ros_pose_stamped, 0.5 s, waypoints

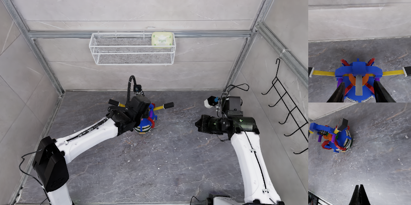R 298 -251 249, 52 42 -74, 8 -89 -45, 0. L 426 8 237, 86 -7 -51, -8 -100 0, 44. Camera -120 -51 885, 65 -1 -76, -2 -100 0
right_pose: {position: {x: 0.2980, y: -0.2506, z: 0.2487}, orientation: {x: -0.933, y: 0.025, z: -0.272, w: 0.234}}
right_gripper: {position: 0.0000}
left_pose: {position: {x: 0.4261, y: 0.0080, z: 0.2368}, orientation: {x: 0.867, y: -0.035, z: 0.497, w: 0.022}}
left_gripper: {position: 0.0437}

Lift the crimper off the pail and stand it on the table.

right_pose: {position: {x: 0.2983, y: -0.2507, z: 0.2488}, orientation: {x: -0.933, y: 0.024, z: -0.273, w: 0.234}}
left_pose: {position: {x: 0.4468, y: 0.0071, z: 0.2263}, orientation: {x: 0.867, y: -0.033, z: 0.497, w: 0.022}}
left_gripper: {position: 0.0440}
